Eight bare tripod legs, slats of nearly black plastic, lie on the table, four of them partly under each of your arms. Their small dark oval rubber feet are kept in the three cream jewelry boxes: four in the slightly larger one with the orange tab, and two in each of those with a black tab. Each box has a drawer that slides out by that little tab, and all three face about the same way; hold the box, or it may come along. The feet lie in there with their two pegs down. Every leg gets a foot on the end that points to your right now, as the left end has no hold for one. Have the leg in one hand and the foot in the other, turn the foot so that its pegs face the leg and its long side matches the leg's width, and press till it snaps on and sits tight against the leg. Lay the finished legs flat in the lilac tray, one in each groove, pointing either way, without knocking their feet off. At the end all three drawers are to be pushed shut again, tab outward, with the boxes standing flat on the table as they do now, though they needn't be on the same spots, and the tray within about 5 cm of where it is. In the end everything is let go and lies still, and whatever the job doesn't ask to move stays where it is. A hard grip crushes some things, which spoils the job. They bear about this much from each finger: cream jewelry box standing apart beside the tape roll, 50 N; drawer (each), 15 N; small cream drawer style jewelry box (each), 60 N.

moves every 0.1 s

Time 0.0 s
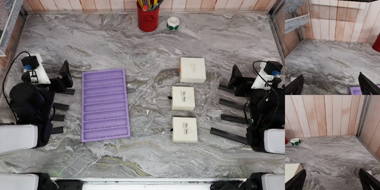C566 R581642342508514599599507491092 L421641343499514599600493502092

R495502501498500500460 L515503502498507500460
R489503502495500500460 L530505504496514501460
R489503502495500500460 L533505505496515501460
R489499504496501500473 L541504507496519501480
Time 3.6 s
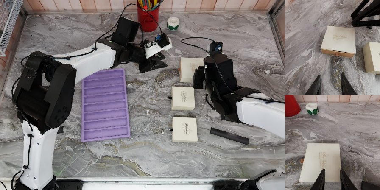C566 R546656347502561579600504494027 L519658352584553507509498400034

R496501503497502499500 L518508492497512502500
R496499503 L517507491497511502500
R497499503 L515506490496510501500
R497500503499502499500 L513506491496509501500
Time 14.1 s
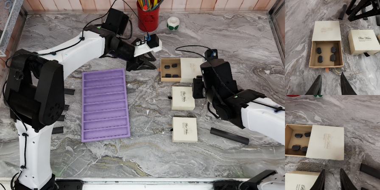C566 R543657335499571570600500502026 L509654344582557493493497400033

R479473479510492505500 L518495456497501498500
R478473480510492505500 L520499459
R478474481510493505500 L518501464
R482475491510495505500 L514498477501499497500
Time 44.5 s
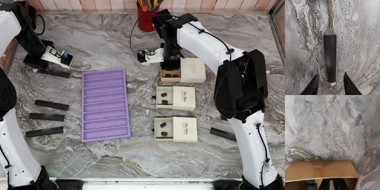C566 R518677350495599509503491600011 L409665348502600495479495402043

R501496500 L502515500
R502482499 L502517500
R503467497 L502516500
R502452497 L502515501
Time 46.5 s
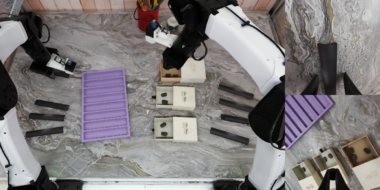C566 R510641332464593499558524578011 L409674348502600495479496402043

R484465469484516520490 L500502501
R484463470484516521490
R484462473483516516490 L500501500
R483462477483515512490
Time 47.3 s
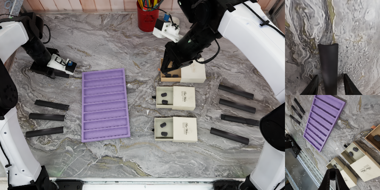C566 R506629324447584487571552547011 L409675348501600496478496402043

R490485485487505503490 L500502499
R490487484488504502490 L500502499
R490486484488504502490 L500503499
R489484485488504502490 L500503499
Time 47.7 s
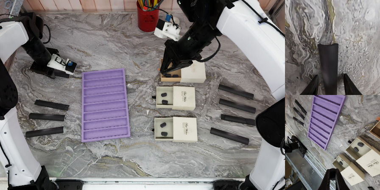C566 R505627323447583483575556537011 L409675348501600496478496402043

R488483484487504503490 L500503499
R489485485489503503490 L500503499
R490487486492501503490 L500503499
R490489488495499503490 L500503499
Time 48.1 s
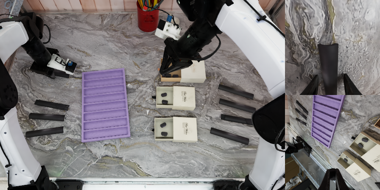C566 R505626321446582478576558529011 L409675348501600496478496402043

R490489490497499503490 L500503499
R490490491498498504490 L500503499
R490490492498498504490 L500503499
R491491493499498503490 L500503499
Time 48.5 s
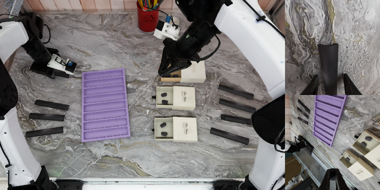C566 R503624320445580477575560528011 L409675348501600496478496402043

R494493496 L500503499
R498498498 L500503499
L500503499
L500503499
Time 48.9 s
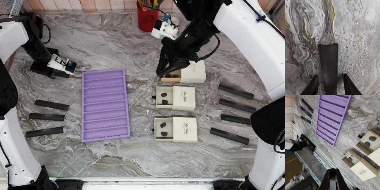C566 R502623319444579476574561528011 L409675348501600496478496402043

L500503499
L500503499
R500502499 L500503499500500501460
R500502497 L500503499500500501460
R500503496 L500504497499500500479
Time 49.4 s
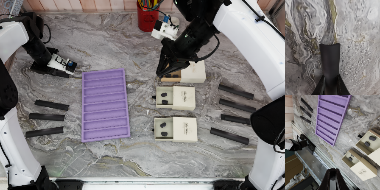C566 R502624319445579475575561527011 L409675349500600497478497402020

R499502494 L500503497499500500481
R498499494 L500503497499500500481
R498496494503500502490 L500503497499500500481
R498493494504500502490 L500492497
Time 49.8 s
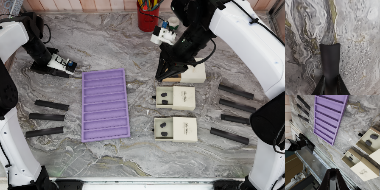C566 R502627317446579473575560526011 L409675349500600497478497402020

R499491493504500502490 L500481497
R498489494505500503490 L508469493498498498490
R498489493505500502490 L516458490499496496490
R499489494504500502490 L520453490500495495490
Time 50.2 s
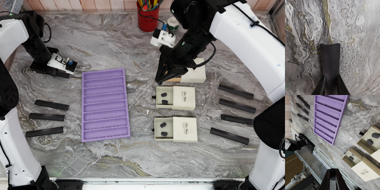C566 R501628316446579473575560526011 L410673347501600493479493403020

R498490495504500502490 L528451486501493492490
R499491495504500502490 L534450484502491489490
R499491494504500502490 L538452481502490487490
R499490495504500502490 L530463484502492489490
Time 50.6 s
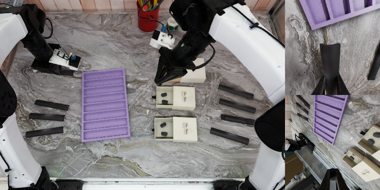C566 R501628315446579473576560525011 L420662342508599493484494401020

R499489495505500502490 L532471481501491488490
R500489495504500502490 L535475479501489487490
R500490495504500502490 L542473476501488485490
R500490496504500502490 L534473487503491488490
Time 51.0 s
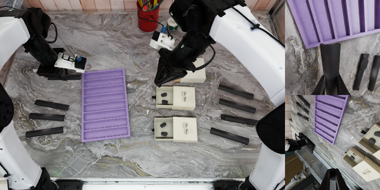C566 R501628314446579473576560525011 L429658335517598490491492401020

R500491495504499502490 L534473489505490488490
R499490494504499502490 L536478487504489487490
R499490494504499502490 L543479481504488485490
R499490495504500502490 L535479490505490487490
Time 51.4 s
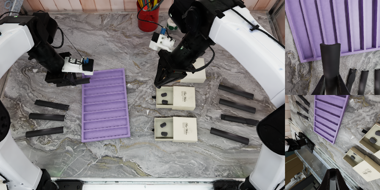C566 R501628313446579472575560526011 L439656328526596491498491400020

R499490495504500502490 L535477492506489486490
R500491495504500502490 L537478492506488485490
R500491494504500502490 L543479485505488484490
R500490495504500502490 L536479491506491487490
